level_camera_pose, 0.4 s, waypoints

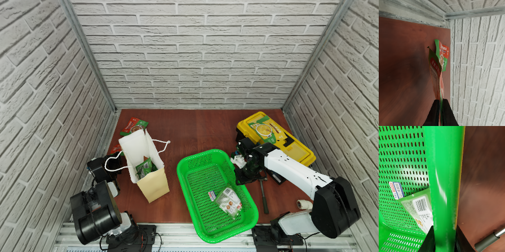R 229 795 316, -19 98 -8, 92 21 32, 19. L -361 785 456, -8 36 93, 4 -93 36, 3. Camera 883, 0 78 63, 100 0 0
R557699329481598492592521532019 L410696364492536593504407536003

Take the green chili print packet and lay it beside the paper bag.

R557699329480598492592521533012 L410702364491536593498407536000
